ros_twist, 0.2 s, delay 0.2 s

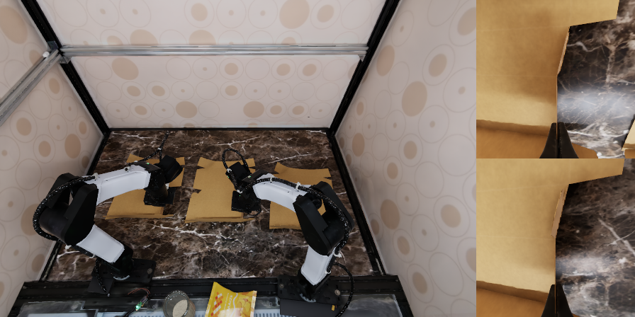R 250 -69 50, 15 13 -98, 5 -99 -12, 1. L 241 240 45, 12 13 -98, 8 -99 -12, 1. Camera -177 -82 887, 62 5 -78, 10 -100 1

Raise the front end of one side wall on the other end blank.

right_twist: {linear: {x: -0.025, y: -0.080, z: -0.006}, angular: {x: -0.01, y: 0.01, z: -0.01}}
right_gripper: {position: 0.000}
left_twist: {linear: {x: -0.014, y: -0.110, z: -0.002}, angular: {x: -0.01, y: -0.01, z: -0.12}}
left_gripper: {position: 0.000}
